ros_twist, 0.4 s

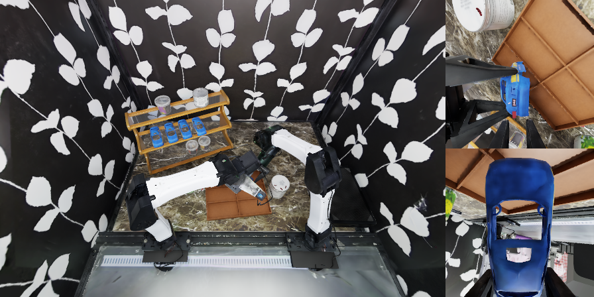R 227 -45 154, -53 55 -64, -60 -78 -17, 49. L 201 -12 196, 38 -29 -88, -64 60 -48, 17. Camera -158 75 873, 61 0 -79, 1 -100 1

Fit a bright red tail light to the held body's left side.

right_twist: {linear: {x: 0.000, y: 0.000, z: -0.001}, angular: {x: 0.00, y: 0.00, z: 0.00}}
right_gripper: {position: 0.008}
left_twist: {linear: {x: -0.002, y: -0.003, z: 0.001}, angular: {x: -0.02, y: 0.01, z: -0.01}}
left_gripper: {position: 0.017}
